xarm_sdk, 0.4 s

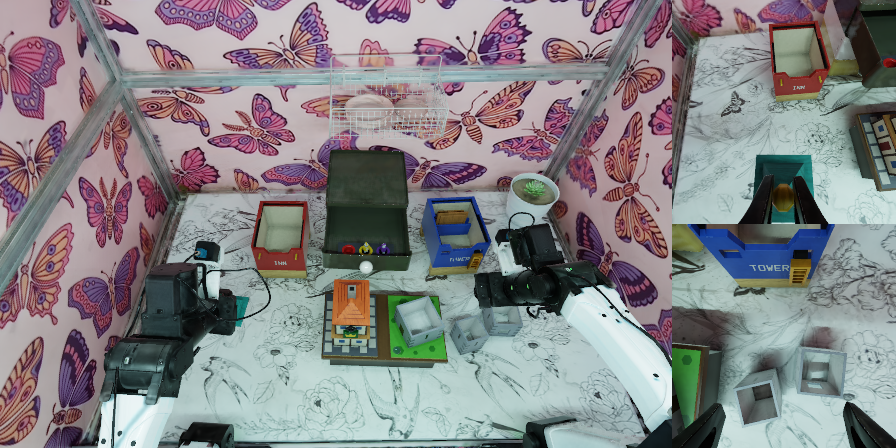R 291 -265 174, 45 3 -89, 6 -100 0, 85. L 233 281 274, 74 -9 -66, -13 -99 -1, 13. Camera -123 71 906, 64 0 -77, -1 -100 -1
right.set_servo_cartesian([290.6, -264.8, 173.7, -179.9, -26.5, 3.4])
right.set_gripper_position(776)
left.set_servo_cartesian([232.7, 281.1, 274.4, -179.2, -48.5, -8.2])
left.set_gripper_position(118)

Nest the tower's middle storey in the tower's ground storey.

right.set_servo_cartesian([289.4, -318.7, 135.7, -180.3, -32.2, -2.6])
right.set_gripper_position(774)
left.set_servo_cartesian([232.8, 281.1, 274.3, -179.1, -48.5, -8.3])
left.set_gripper_position(63)
